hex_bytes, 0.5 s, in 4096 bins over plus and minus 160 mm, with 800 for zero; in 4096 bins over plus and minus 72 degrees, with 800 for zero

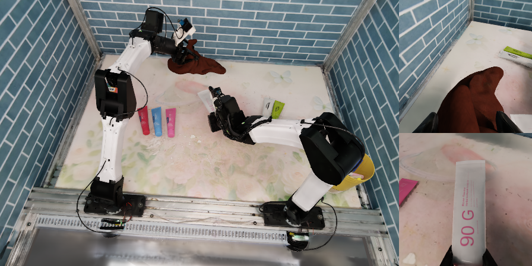R 73 739 521, -28 65 71, 93 -1 37, 26. L -12 628 745, 87 44 24, 28 -2 -96, 58. Camera 830, 2 86 51, 100 -2 0

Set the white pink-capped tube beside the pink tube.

75F51C8A8742822891E4F801800801800800800A96
